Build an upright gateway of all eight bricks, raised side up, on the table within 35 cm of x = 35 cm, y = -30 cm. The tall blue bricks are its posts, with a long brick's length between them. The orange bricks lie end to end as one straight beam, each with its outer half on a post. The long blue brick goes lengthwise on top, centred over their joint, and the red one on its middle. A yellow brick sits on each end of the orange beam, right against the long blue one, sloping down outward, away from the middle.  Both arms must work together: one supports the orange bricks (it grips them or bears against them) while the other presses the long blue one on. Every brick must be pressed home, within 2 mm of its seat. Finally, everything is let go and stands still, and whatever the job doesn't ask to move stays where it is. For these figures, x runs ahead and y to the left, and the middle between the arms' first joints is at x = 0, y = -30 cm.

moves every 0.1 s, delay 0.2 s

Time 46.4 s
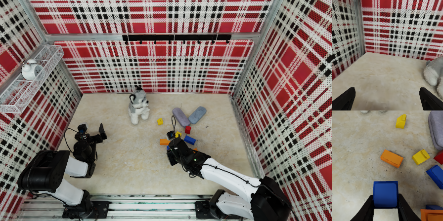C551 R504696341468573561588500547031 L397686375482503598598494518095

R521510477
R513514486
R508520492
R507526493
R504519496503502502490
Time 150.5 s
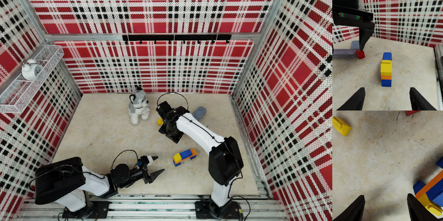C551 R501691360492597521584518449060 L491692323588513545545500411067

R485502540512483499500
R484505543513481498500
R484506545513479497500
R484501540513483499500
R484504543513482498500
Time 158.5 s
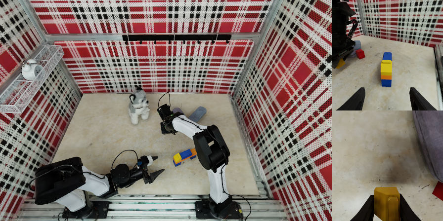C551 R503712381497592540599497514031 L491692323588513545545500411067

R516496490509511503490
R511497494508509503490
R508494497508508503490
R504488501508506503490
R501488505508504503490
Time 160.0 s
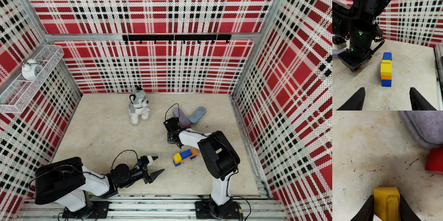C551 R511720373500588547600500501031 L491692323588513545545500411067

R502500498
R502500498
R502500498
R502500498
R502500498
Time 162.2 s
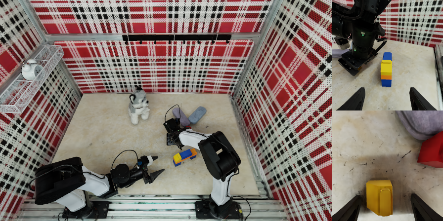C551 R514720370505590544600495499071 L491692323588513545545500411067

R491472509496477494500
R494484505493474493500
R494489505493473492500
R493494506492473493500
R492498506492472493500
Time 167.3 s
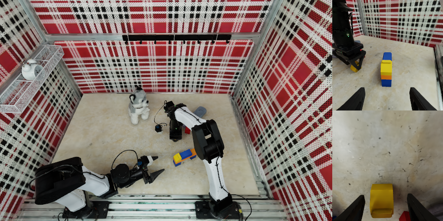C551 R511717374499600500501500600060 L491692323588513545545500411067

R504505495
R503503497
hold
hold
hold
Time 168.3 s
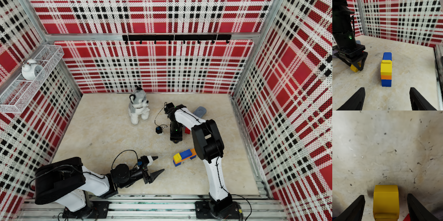C551 R512719372501600499501501600050 L491692323588513545545500411067

R500499500500500500469
R500499500500500500469
R500499500500500500469
R500487500
R500475500
R502458499501506500490
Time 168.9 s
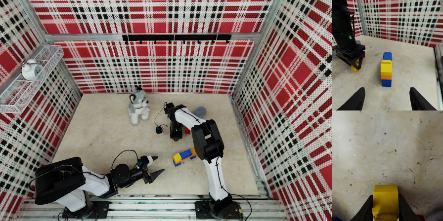C551 R512719372501600498501502600031 L491692323588513545545500411067

R503444498502511500490
R507448493501519500490
R510454490502525501490
R512465488502528501490
R512474488502530501490
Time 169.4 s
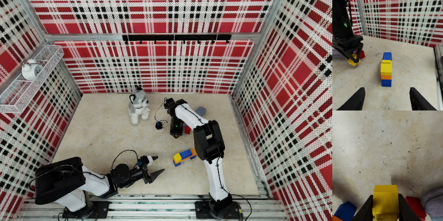C551 R513709372502600497510502599031 L491692323588513545545500411067

R512482487501531500490
R511485487501531500490
R511485488502532501490
R510483489503532501490
R510482491504532501490
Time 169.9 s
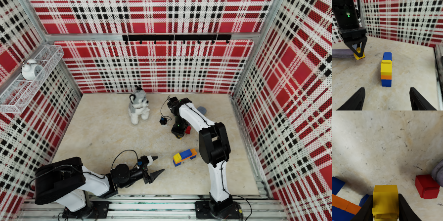C551 R517704368502600496543502590031 L491692323588513545545500411067

R509482493504532502490
R509484492504532501490
R509485492504532501490
R508485492504531501490
R509485493504531502490
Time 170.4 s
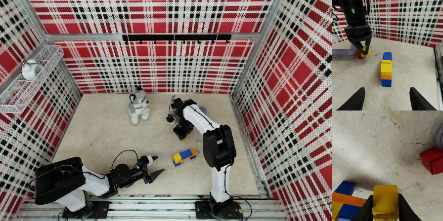C551 R521702363503600495572501569031 L491692323588513545545500411067

R509485493505532502490
R509485493505532502490
R508485493505532502490
R507485494505531502490
R508486494505532502490
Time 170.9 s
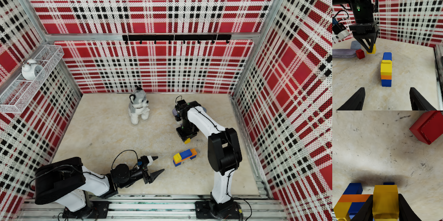C551 R525701359503600495592500539031 L491692323588513545545500411067

R508486494504532502490
R508486493504532501490
R507486493504531501490
R508487491504531501490
R509487490504532501490
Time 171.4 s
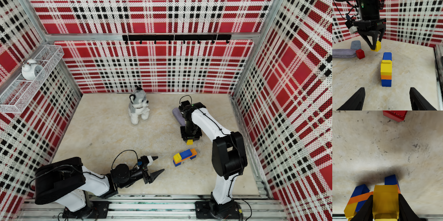C551 R529699356502600496600498504031 L491692323588513545545500411067

R510487490504532501490
R509487491504532501490
R509487491503532501490
R509487491503532501490
R510488490503532501490
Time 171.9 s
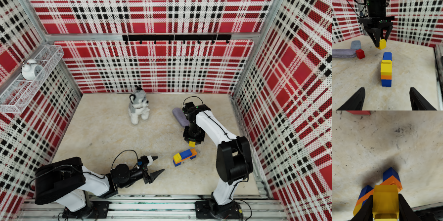C551 R532697352501600496595498469031 L491692323588513545545500411067

R510488489503531501490
R510488488503531501490
R510488489503531501490
R509490489502531501490
R508492489502532501490
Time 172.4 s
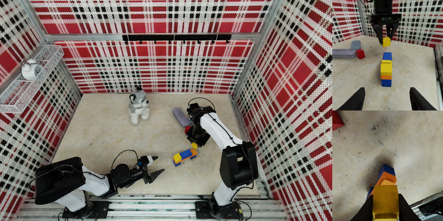C551 R536695348501600497578498437031 L491692323588513545545500411067

R505498489502531500490
R502504489502530500490
R498507494503522500490
R495507500504515501490
R493505504505509501490
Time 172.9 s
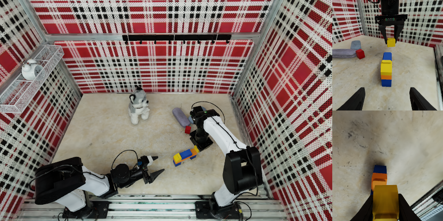C551 R539696344501600495552495414031 L491692323588513545545500411067

R492504505505505501490
R492504504505503501490
R493504503504503501490
R494504503503502501490
R494503503503502501490
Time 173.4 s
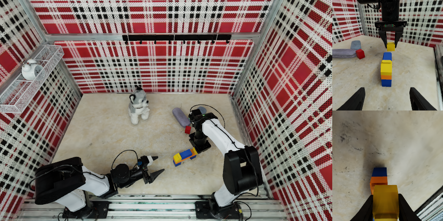C551 R537700343501600496543496410031 L491692323588513545545500411067

R495502503503501501490
R496501502
R496499502
R497498502
R497498501
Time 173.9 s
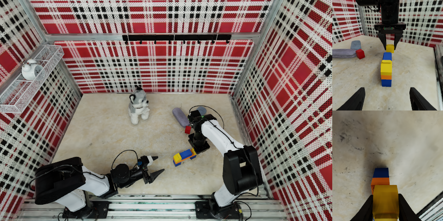C551 R537702344500600497543498410031 L491692323588513545545500411067

R498498501
R498498501
R499499500
hold
hold
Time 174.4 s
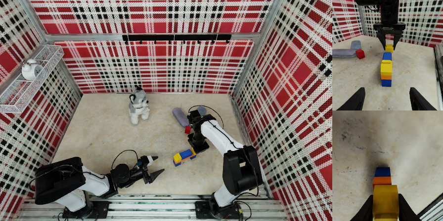C551 R536702344500600498542499409031 L491692323588513545545500411067

hold
R501498500
R497499500
R494500500
R491502501
R492502501
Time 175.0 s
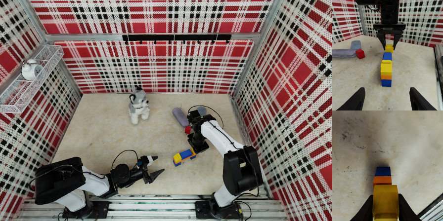C551 R535702344500600499542499409031 L491692323588513545545500411067

R495504502
R498505502
R499507502
R500509501
R500509500
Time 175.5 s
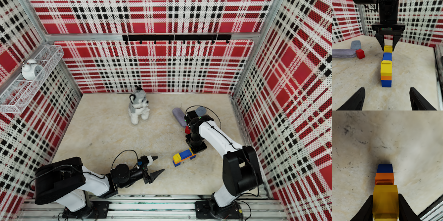C551 R533702344499600500542501409031 L491692323588513545545500411067

R500507500
R500505501
R500505501
R500505501
R500505500
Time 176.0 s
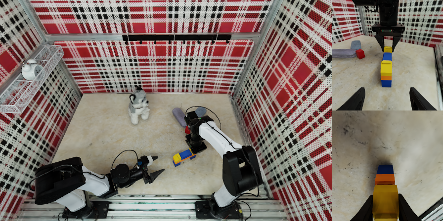C551 R533703344499600501542501409031 L491692323588513545545500411067

R500505500
R500504500
hold
hold
hold
R497503505
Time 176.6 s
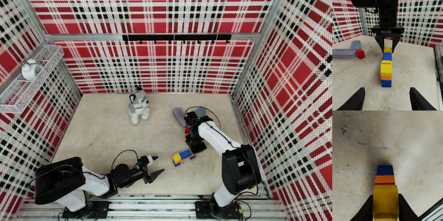C551 R533704344499600499542500409031 L491692323588513545545500411067

R495505511
R495505511
R496505508
R500501501
R501498497
R502498495
R502501495501501500490
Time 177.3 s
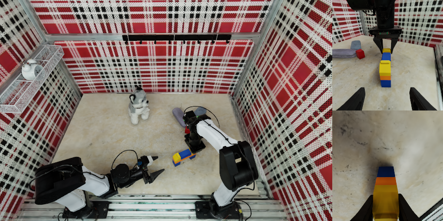C551 R532705345500600497542497409031 L491692323588513545545500411067

R502503495
R503506494498501499490
R503506494
R503508492497500499490
R504511491496500498490
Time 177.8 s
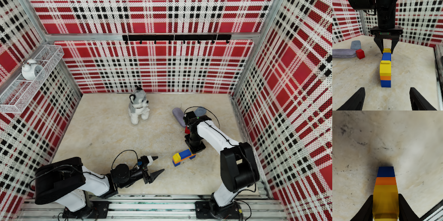C551 R532705345500600498542498409031 L491692323588513545545500411067

R504510491496500498490
R504510491496500498490
R504510491496500498490
R504510491496500498490
R504510491496500498490
R504510491496500498490
R504510491496500498490
R504510491496500498490
R502504495499500499490
R500497499501500500490
R501498499501501500539
R501498499501501500539
R501498499501500500533
R501497499
R501497499
R501497500
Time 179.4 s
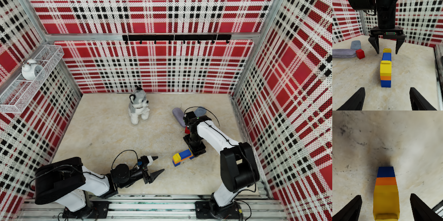C551 R532705345500600498541498409069 L491692323588513545545500411067

R501497500
R500497500
R500497500
R501486500
R501475500
R500455505502497501500
R499438512503495501500
R500451522502487501500
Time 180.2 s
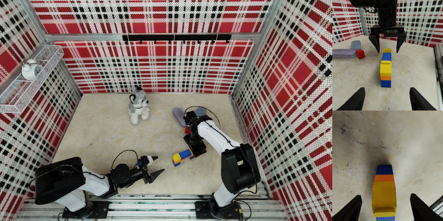C551 R532702345500600499541499409069 L491692323588513545545500411067

R502473528500480499500
R504505530495475497500
R504524534493472496500
R502521527495478497500
R500517531498477499483
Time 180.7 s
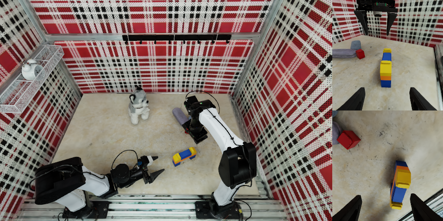C551 R531688356498600504557504418069 L491692323588513545545500411067

R499516537501476500483
R500514534501481500491
R500520536500479500500
R500521536500478500500
R499518534500481500500
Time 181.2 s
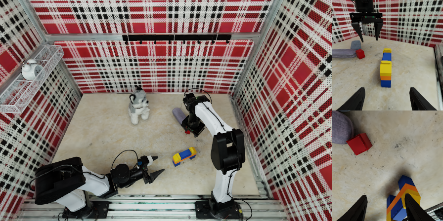C551 R531695366500600499577500436053 L491692323588513545545500411067

R500518531500482500500
R500516528500484500500
R501514527500485500500
R502514523500487500500
R502514518499489500500
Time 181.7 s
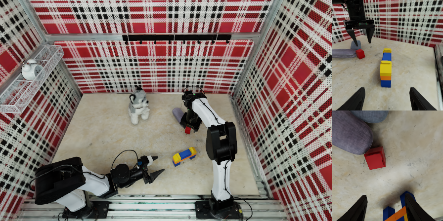C551 R531700376500600499589500454053 L491692323588513545545500411067

R502512515499491500500
R502511515499493500500
R502511514499494500500
R503512513498494500500
R503512512498494500500
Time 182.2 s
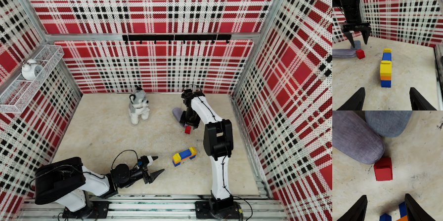C551 R530703381500600500594500465053 L491692323588513545545500411067

R503511509498496500500
R503509506498497500500
R502508505
R502507505
R502508505
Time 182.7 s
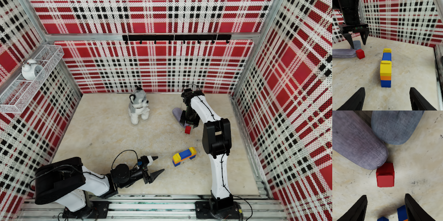C551 R531704384500600500595500470053 L491692323588513545545500411067

R502508505
R502507504
R501504502
hold
hold
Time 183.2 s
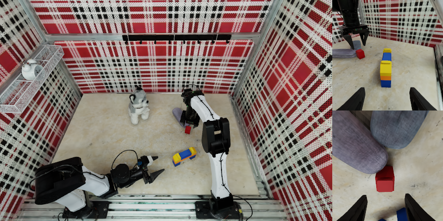C551 R531706385500600498596499471053 L491692323588513545545500411067

hold
hold
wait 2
R499509500500500501507
R498516500500500501507
R499518500
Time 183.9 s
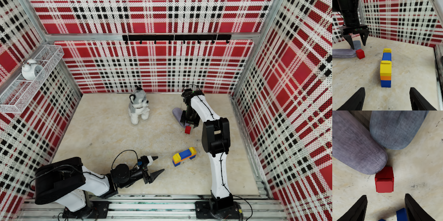C551 R531706385500600498596500471054 L491692323588513545545500411067

R499520499
R499519501
R499519500
R499518500
R500517500
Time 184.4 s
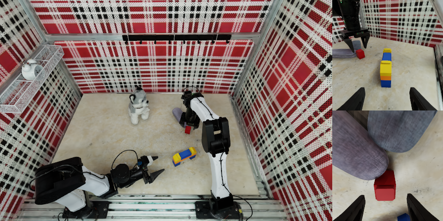C551 R531711385499600498596500471059 L491692323588513545545500411067

R500516499
R500517499
R500516498
R500514498
R500511498
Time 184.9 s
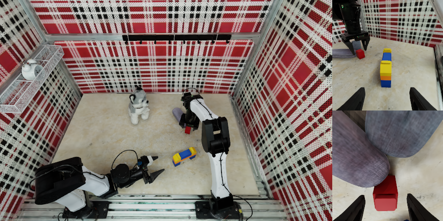C551 R531714385499600499596501471059 L491692323588513545545500411067

R500509498
R500509497
R500509497
R501508497
R500505499
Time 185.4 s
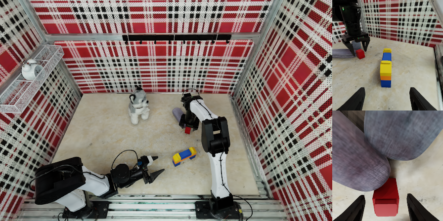C551 R531716385499600499596501471059 L491692323588513545545500411067

hold
hold
hold
hold
hold
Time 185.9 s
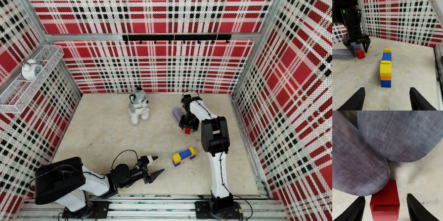C551 R531717385499600498596500471059 L491692323588513545545500411067

R500499499500500500460
R500499499500500500460
R501499500500500500460
R501499500500500500469
R500499500500500500469
R500499500500500500469
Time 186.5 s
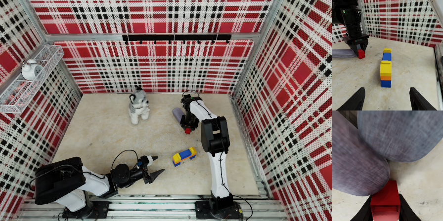C551 R531717385499600498596500471031 L491692323588513545545500411067

R500488500502500500490
R500477500503500500490
R500455500506500501490
R501433500509501502490
R500414494512505503490
R499426495511505503490
R499428485509509503490
R499447475505515502490
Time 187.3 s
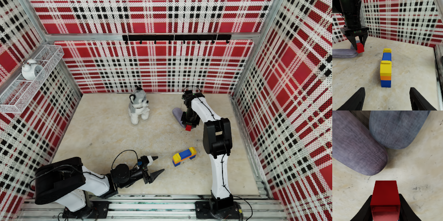C551 R531705384498600503595503470031 L491692323588513545545500411067

R498456464502520502490
R497464466502518502490
R497472462500520502490
R497479460500523502490
R498486467499519501490
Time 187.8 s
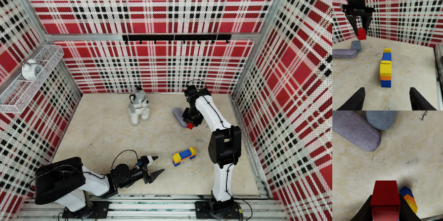C551 R531688375497600507589506454031 L491692323588513545545500411067

R497484466500521501490
R497482465501523501490
R498485470501519501490
R498483467501521501490
R498484464501523501490
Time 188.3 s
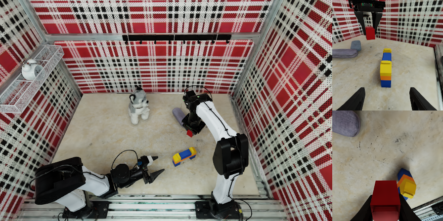C551 R529686361498600503575504435031 L491692323588513545545500411067

R499488469500519501490
R499489465500521500490
R499491463499524500490
R500494468499519500490
R499503477500515500490
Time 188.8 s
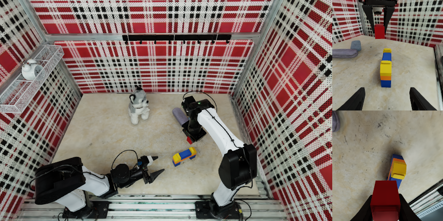C551 R528684349498600502559503419031 L491692323588513545545500411067

R499512486500512499490
R498519488499509499490
R496514493501507500490
R494509499503505501490
R492505501504503501490
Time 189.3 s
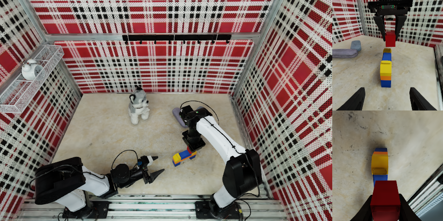C551 R528690340500600496545496411031 L491692323588513545545500411067

R491503502504502501490
R492503501504501501490
R493503501503501500490
R493503501
R493503501
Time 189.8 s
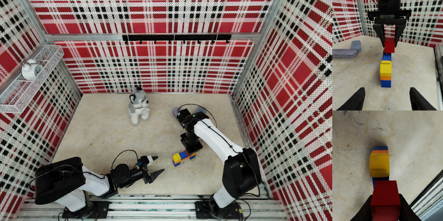C551 R526694339500600497543497410031 L491692323588513545545500411067

R494504500
R496503500
R498501500
hold
hold
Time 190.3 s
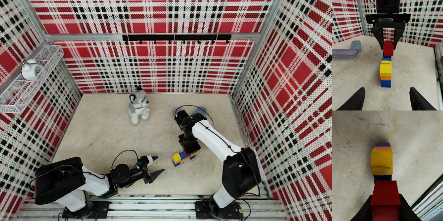C551 R524695339499600498543499410031 L491692323588513545545500411067

hold
R497501500
R494502500
R493503501
R495502502501501499490
R498502502
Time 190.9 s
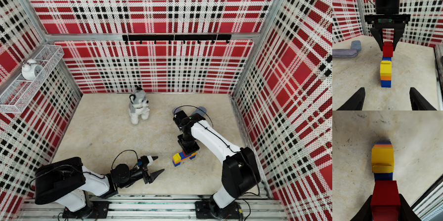C551 R522695339499600498543499410031 L491692323588513545545500411067

R500502502
R501504502
R501505501
R501504501
R501502501
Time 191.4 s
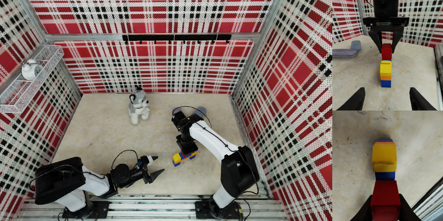C551 R521697339499600498542499409031 L491692323588513545545500411067

R501501501
R501501501
R501501501
R501501501
R501501501
R501501501
R501501501
R502501501
R501501501
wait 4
R502504499499500500490
R502507498498500499490
R503509497497500499490
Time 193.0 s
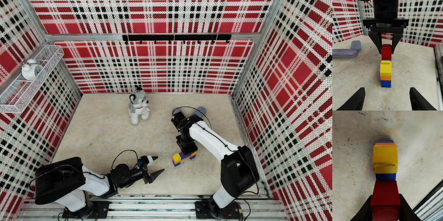C551 R521697340499600499542499409031 L491692323588513545545500411067

R503510497497500498490
R503512495496500498490
R504514494495500497490
R504514494495500497490
R504514494495500497490
R504514494495500498490
R504514494495500498490
R504514494495500497490
R504514494495500497490
R504514494495500497490
R504514494495500498490
R504513494495501497490
R504513494495500497490
R505515493494500497490
R506518491493500496490
R506521490492500495490
R506521490492500495490
R507521490492500495490
R507520490492500496490
R507520490492500495490
R506520490492500495490
R506520490492500496490
R507521490492500496490
R506521490492500495490
R506520490492500495490
R503508495496500498490
R500495500500500500490
R500488499
R500480499
R506478499
R510478500
R513482498
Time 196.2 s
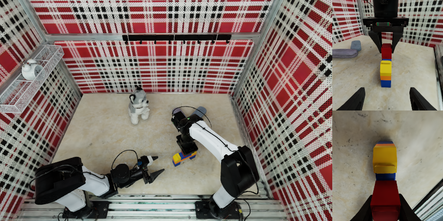C551 R521696340500600499542499409031 L491692323588513545545500411067

R510483498
R504487499
R500490499502498503490
R498493500502499503490
R498493500502499503490
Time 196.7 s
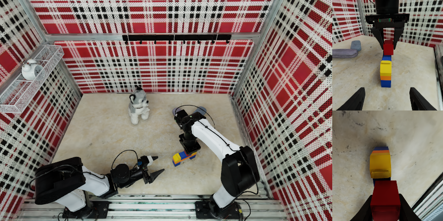C551 R525695340502600497540496409031 L491692323588513545545500411067

R496495499502499503490
R494496499502499503490
R494496498501499503490
R494494499501499503490
R496493499501500503490
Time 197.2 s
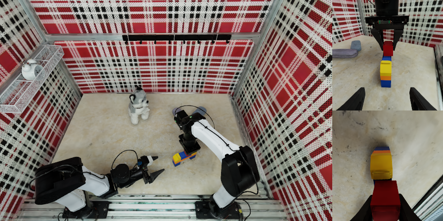C551 R524696340502600498541497409031 L491692323588513545545500411067

R496493499
R497493498
R497493498
R497493498
R497493498
R497494498
R498494499
R499496500
